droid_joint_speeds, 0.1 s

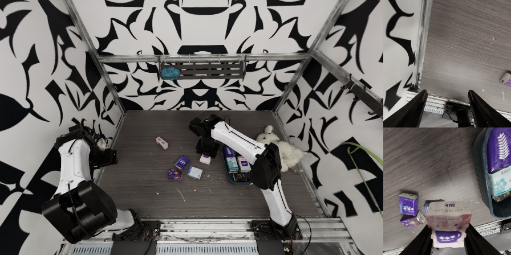R joints 44 129 122 -86 0 66, 308 -14 117, -4 -4 -100, -38 -92 5, 41. L joints 33 85 76 -73 3 18, 243 453 164, 13 3 -99, 26 -97 0, 70. Camera -54 65 801, 63 0 -78, 0 -100 0

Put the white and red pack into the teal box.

[-0.26, -0.17, -0.27, 0.13, 0.02, -0.58, 0.65, 0.00, 0.00, 0.00, 0.00, 0.00, 0.00, 0.18]
